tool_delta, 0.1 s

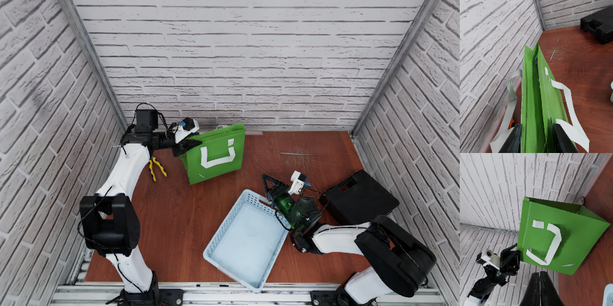R 125 688 446, -52 -5 85, 9 99 12, 0. L -115 622 568, 80 41 44, 33 32 -89, 30. Camera 886, 0 78 63, 100 -1 0

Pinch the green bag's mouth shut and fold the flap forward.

R500500500500500500500 L510509495479516519490
